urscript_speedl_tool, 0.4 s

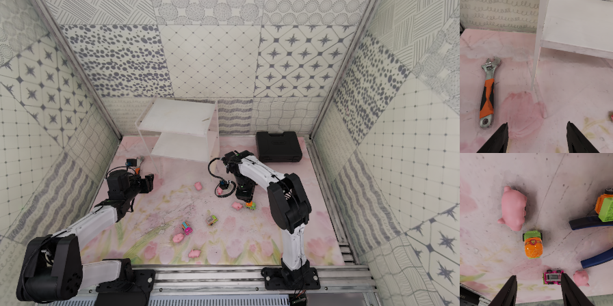R 89 820 424, 24 97 -4, 25 -2 97, 47. L -369 766 488, 7 52 85, 100 -9 -3, 61. Camera 903, 0 77 63, 100 -1 0

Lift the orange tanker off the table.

speedl(in_tool([0.000, 0.001, 0.000, 0.00, -0.01, 0.01]), a=5) # right
rq_move(128) # right
speedl(in_tool([0.000, -0.002, 0.000, 0.00, 0.00, 0.00]), a=5) # left
rq_move(91) # left
